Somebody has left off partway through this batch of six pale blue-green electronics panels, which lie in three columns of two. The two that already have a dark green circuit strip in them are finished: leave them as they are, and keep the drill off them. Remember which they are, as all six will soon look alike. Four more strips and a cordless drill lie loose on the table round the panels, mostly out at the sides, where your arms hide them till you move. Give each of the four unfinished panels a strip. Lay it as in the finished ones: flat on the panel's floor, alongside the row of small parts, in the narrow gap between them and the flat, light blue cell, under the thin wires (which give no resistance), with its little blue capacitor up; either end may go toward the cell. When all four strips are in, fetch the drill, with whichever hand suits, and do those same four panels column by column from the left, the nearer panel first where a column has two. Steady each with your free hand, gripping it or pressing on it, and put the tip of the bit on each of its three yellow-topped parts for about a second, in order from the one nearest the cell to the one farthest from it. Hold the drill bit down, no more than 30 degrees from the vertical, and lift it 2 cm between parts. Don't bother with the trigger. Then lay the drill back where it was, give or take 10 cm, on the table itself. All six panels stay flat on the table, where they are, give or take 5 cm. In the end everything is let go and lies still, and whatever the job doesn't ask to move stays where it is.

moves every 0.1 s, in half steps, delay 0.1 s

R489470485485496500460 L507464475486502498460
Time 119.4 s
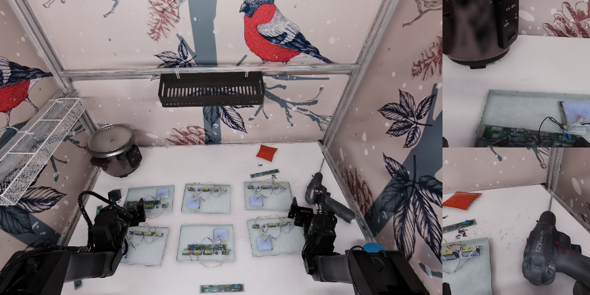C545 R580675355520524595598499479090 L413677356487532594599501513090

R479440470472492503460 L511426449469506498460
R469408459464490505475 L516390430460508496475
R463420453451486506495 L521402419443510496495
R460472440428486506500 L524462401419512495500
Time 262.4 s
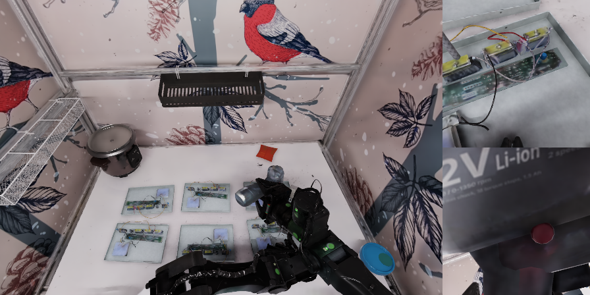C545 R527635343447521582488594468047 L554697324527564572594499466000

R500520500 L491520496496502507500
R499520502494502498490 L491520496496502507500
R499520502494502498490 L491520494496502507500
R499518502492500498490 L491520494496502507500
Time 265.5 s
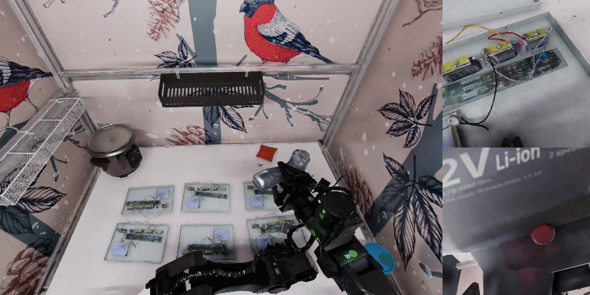C545 R538615343458501591478597488047 L554697325527564572594499466000

R492554506491496496490 L491520494496502507500
R492556506491496496490 L491520494496502507500
R492556506491496496490 L491520494496502507500
R492558506491496496490 L491520494496502507500
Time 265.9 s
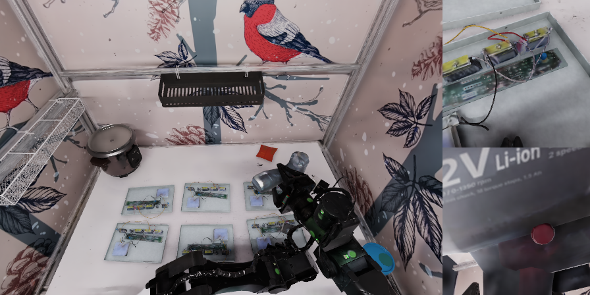C545 R538618343458503591478597486047 L554697325527564572594499466000

R492558506491496496490 L491520494496502507500
R492552506491496496490 L491520494496502507500
R492544506493496496490 L491520494496502507500
R492538506495496497490 L491520494496502507500
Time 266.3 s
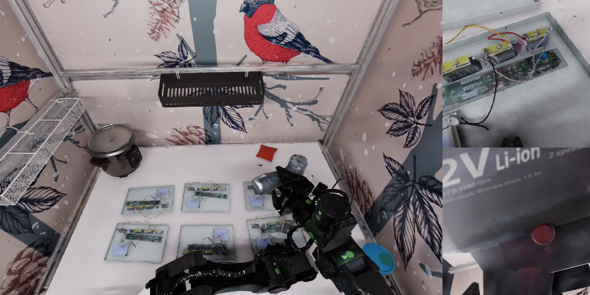C545 R538620343458505591479596484047 L554697325527564572594499466000

R492538506495496497490 L491520494496502507500
R492538506495496497490 L491520494496502507500
R492538506495496497490 L491520494496502507500
R492532506494496498490 L491520494496502507500
R495518505 L491520494496502507500
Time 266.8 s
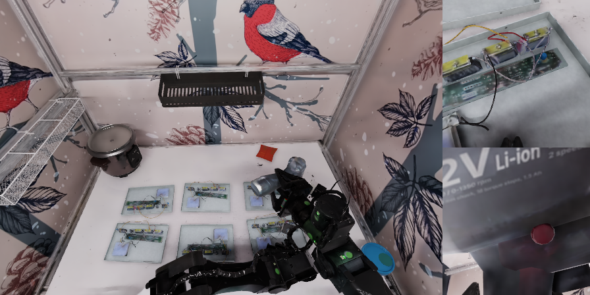C545 R538625344457510590480596480047 L554697325527564572594499466000

R498498501 L491520494496502507500
R500484500508500502490 L491520494496502507500
R500480500508500502490 L491520494496502507500
R500480500508500502490 L491520494496502507500
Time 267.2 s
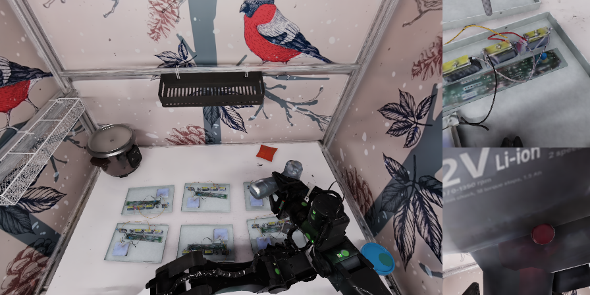C545 R537627344456512589481596478047 L554697325527564572594499466000

R499496504504500501490 L491520494496502507500
R500512506500502500490 L491520494496502507500
R500510506 L491520494496502507500
R500520506498502499490 L491520494496502507500
R501520504 L491520494496502507500
R501518502500502500490 L491520494496502507500
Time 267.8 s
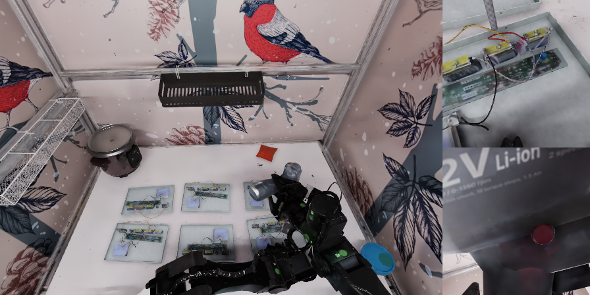C545 R537631344456515589482595475047 L554697325527564572594499466000

R501514502498502499490 L491520494496502507500
R501504502 L491520494496502507500
R501502502500502500490 L491520494496502507500
R501508502496500499490 L491520494496502507500
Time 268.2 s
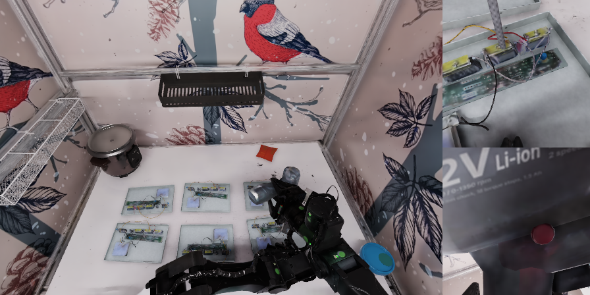C545 R537635344456518588483595472047 L554697325527564572594499466000

R502512501494500498490 L491520494496502507500
R502514501 L491520494496502507500
R502512501 L491520494496502507500
R502514501 L491520494496502507500
R502512501 L491520494496502507500
R502512501 L491518494496502507500
R502512501 L491520494496502507500
R502512501 L491520494496502507500
R502512501 L491520494496502507500
R502512501 L491520494496502507500
R501512502 L491520494496502507500
R501510502 L491520494496502507500
R499508502496502499490 L491520494496502507500
R499506502 L491520494496502507500
R499462504510502503490 L491520494496502507500
R499418504521502507490 L491520494496502507500
R498376506532502511490 L491520494496502507500
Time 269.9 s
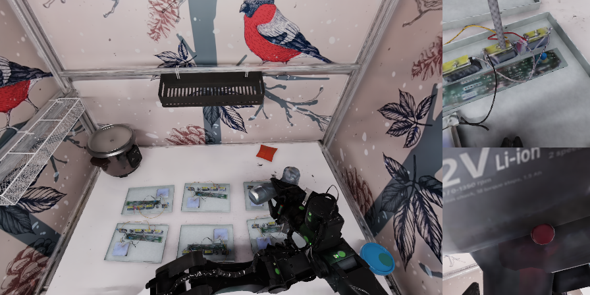C545 R537635344456519588484594471047 L554697325527564572594499466000

R498332508546502514490 L491520494496502507500
R498338506546502514490 L491520494496502507500
R499360502542502513490 L491520494496502507500
R501394498536502512490 L491520494496502507500
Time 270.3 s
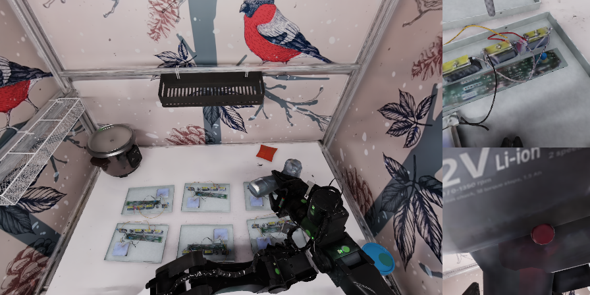C545 R537624345456513589482596477047 L554697325527564572594499466000

R525406498534510511490 L491520494496502507500
R550398499539516510490 L491520494496502507500
R562406500537520510490 L491520494496502507500
R561414495535520509490 L491518494496502507500
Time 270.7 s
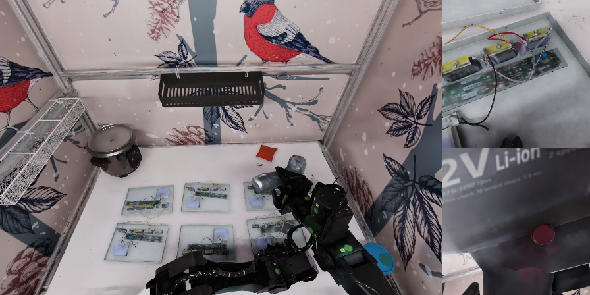C545 R543623347462512592480596479047 L554697325527564572594499466000

R534434488531510506490 L491520494496502507500
R512454487526504505490 L491520494496502507500
R499470487520500503490 L491520494496502507500
R497466489520500503490 L491520494496502507500
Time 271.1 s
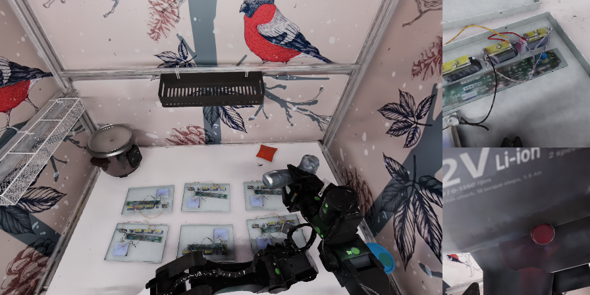C545 R547624347467512594479596481047 L554697325527564572594499466000

R498462491522500504490 L491520494496502507500
R500460492522500504490 L491518494496502507500
R500464492520500503490 L491520494496502507500
R500464494520500503490 L491520494496502507500
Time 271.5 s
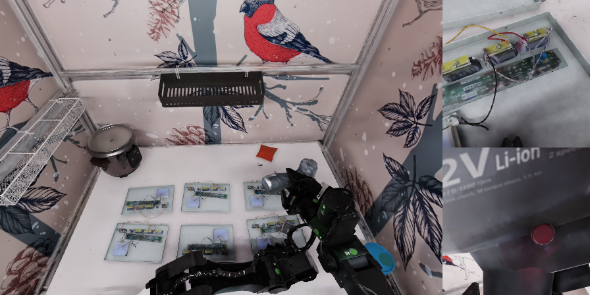C545 R547627347467514593479595478047 L554697325527564572594499466000

R498462493520500503490 L491518494496502507500
R498466493520500503490 L491520494496502507500
R498466493520500503490 L491520494496502507500
R500462494520500503490 L491520494496502507500
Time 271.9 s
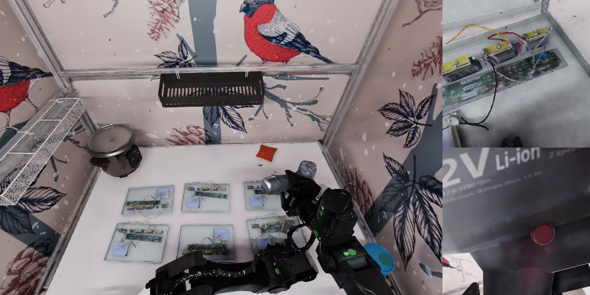C545 R547630347467516593480595476047 L554697325527564572594499466000

R499452496522500504490 L491520494496502507500
R499448496524500504490 L491520494496502507500
R497446495524500504490 L491520494496502507500
R497446495524500504490 L491518494496502507500
R499448496524500504490 L491520494496502507500
R501450496524500504490 L491520494496502507500
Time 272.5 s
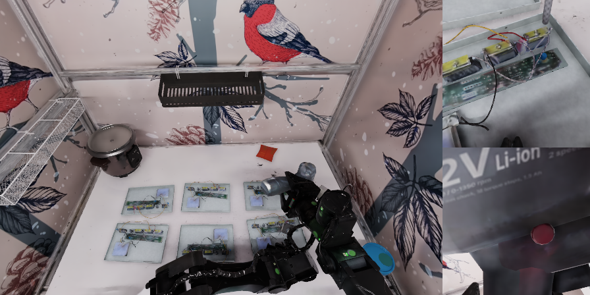C545 R547630346467516593480595477047 L554697325527564572594499466000

R500454500520500503490 L491520494496502507500
R499462502518500503490 L491520494496502507500
R499468504515500504490 L491520494496502507500
R499468504514500504490 L491520494496502507500
